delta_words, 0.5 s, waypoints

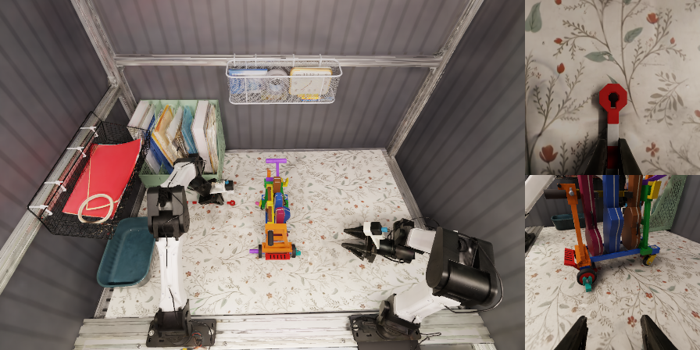R 282 786 359, -94 15 32, 32 0 95, 46. L -175 876 563, 50 87 -1, -2 0 -100, 9. Camera 894, 0 78 63, 100 0 0

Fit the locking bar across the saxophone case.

R right 92 down 39 near 17 tipnear 11 cw 24 tipright 19 close 1 L right 75 up 179 away 25 tipaway 21 ccw 2 tipleft 8 close 9
